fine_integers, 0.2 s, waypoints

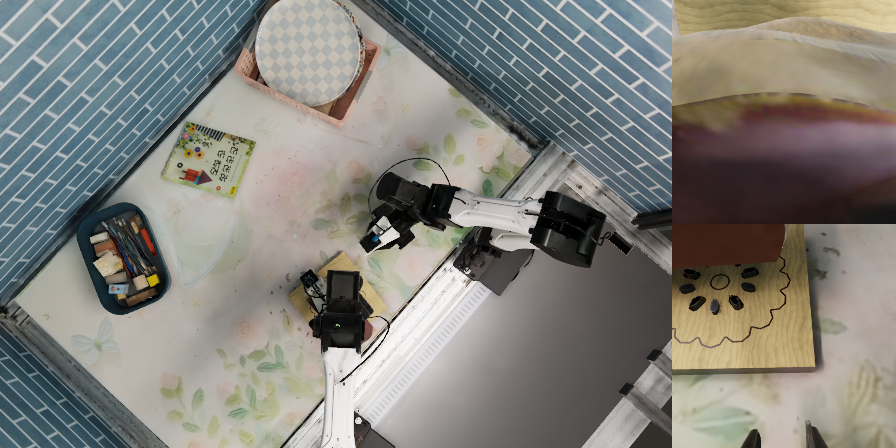R 221 -125 72, 20 73 -65, 97 -26 -1, 24. L 183 39 121, 3 -3 -100, -24 -97 2, 74. Camera 239 -26 1283, 6 -7 -100, -80 -60 0
22119,-12473,7172,-19589,-14952,-8981,2362,18252,3917,12093,30947,-3817,441,7418

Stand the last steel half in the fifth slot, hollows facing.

22136,-12512,7146,-19595,-15063,-8906,2339,19436,3132,9553,30887,-3999,512,3399
